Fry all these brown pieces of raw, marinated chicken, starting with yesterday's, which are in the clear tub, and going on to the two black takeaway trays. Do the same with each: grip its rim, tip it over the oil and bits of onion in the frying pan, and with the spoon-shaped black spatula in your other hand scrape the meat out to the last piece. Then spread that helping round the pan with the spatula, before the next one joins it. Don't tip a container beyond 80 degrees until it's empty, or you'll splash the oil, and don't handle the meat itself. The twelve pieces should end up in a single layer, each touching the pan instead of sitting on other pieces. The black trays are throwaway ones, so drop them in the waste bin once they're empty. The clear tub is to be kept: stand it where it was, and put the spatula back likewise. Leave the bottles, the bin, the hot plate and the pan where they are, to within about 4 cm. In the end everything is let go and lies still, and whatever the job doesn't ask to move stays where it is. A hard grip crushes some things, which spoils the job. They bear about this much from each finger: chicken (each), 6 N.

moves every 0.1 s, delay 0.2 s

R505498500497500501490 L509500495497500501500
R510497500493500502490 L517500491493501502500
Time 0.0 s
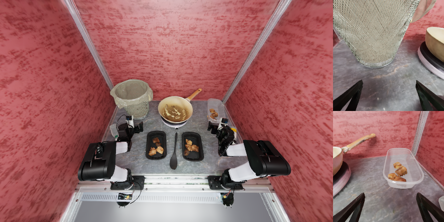C550 R595671363513523597599504486091 L435674366512535593599487492091

R523492503485500505472 L537498479486502504487
R532485508480499508477 L551495471480501505487
R537489518473497511475 L560496465474500507483
R534505521466495513487 L558502462469498508489
R530523526460493515487 L551512457465495511484
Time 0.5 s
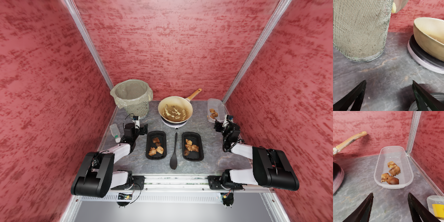C550 R607664366516535592598506480054 L455671359520548586598489484074

R528534528458493516494 L547518452463494512490
R526534528459494516491 L545520450464493514486
R525528525462494516494 L544521450464493515491
R520521518467495514494 L543523450465494515488
R515518510471496513500 L543522451466494515493
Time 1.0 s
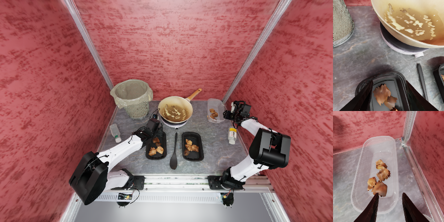C550 R624668386507571570597511479037 L485671344518578560598492481050

R506516498477497511500 L541521452468495514490
R500514493481497510500 L541521452469496514494
R495511488487497508500 L533519456472497512493
R494506489491498506500 L525516460475497511500
R494503490495498505500 L511512467480497510500
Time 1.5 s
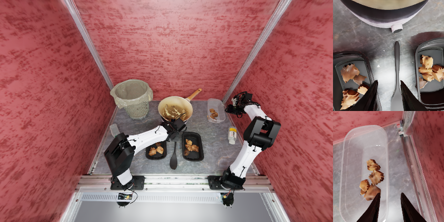C550 R631672392499586551597514478034 L510677331509596528598497482036

R496500494497499504500 L503508474485497509500
R497499497499499503500 L495505481489498507500
R498498498499499503500 L491503486493498506500
R499498499 L490502489495499506500
L491502491496499505500
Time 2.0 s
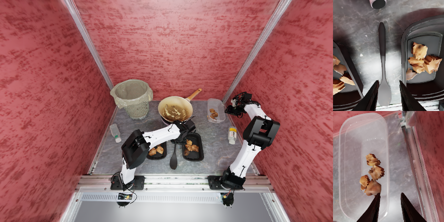C550 R629673390496588547596516478034 L516680325504599514599498484034

L492501492496499505500
R499503499 L493501493497499505500
R499503500 L494501494497500504500
L495502495498500503500
L496502497
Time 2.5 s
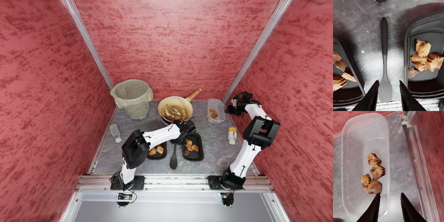C550 R629673389495588547596517479034 L515679323502599511599500485034

L498501499
hold
hold
hold
hold
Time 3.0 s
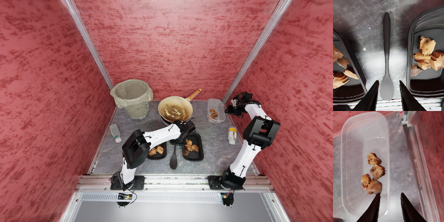C550 R629673389495588547596517479034 L514680322500600510599502485034

R497512507500499500500 L499515501498500500504
R494524512500498500500 L497529501496501501500
R495524512 L496530501496501501500
R495522512 L497533501496501501500
R494516510 L499528504
R495513510 L500525506
R496513508 L499523506
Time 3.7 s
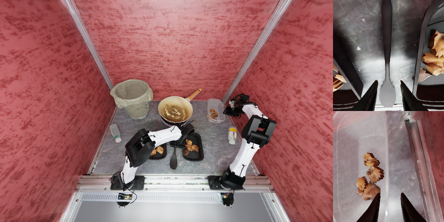C550 R629680392494589546596517480034 L514689321497600505599504484037

R496515507 L499520506
R496514506 L500517506
R496513506 L499515506
R496511507 L498514505
R497511507 L497513505
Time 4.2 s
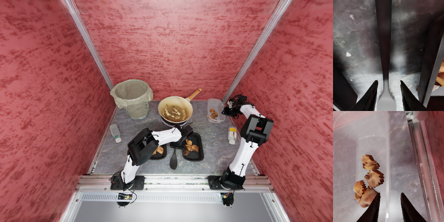C550 R628684395493588547597517481034 L514696321498600505599503484037

R497511507 L497513504
R497508507 L497513504
R498504506 L497510504
R498501505 L496507503
R499500505 L496505504
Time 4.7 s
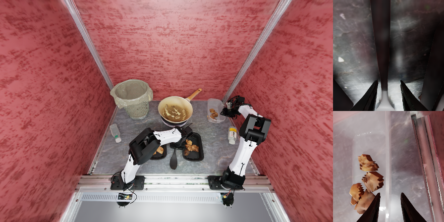C550 R628688396493589546597518481034 L514699322498600505599503484037

R499500504 L496505503
R498500504 L496505503
R498500504 L496505503
R499500503 L496505503
L496505503
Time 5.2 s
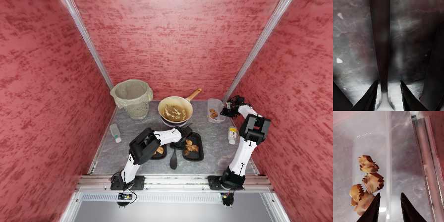C550 R627688396493588547596518481034 L514699322499600505599502483037

L496504503
R502500500 L496504503
L496504503
L496504502
L496504502
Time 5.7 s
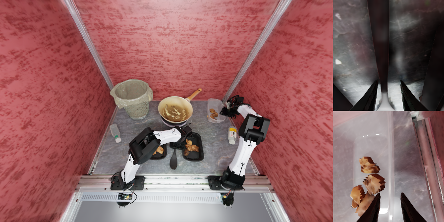C550 R627688397494588547596517480034 L514699322500600504598501483037

L496504502
L496504502
L496504502
R500500500501499500466 L496504502501499501463
R500500500501499500466 L496504502501499501463
R500500500500499500487 L496502502501499501483
L496502501500499501483
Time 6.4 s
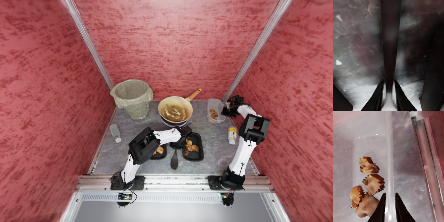C550 R627688397494588547596517480002 L514699322500600504599500483018

L496503501500499501483
L496502501
R498481493504501498499 L493493494502500501490
R495462488508502496499 L491484487503500501490
R484438486519500493499 L485463476506500501490
R474414491529497490499 L483442470510501501490
